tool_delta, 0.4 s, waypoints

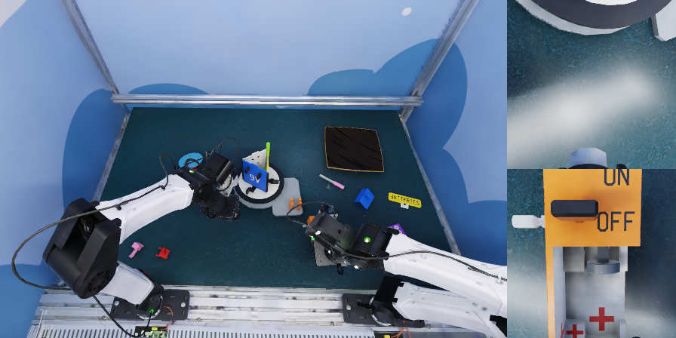R 190 770 259, -10 94 34, 99 7 11, 39. L -63 758 357, 37 92 8, 90 -34 -26, 25. Camera 847, 0 82 57, 100 0 0

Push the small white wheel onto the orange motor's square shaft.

R490522503488499510490 L512587524467536558486
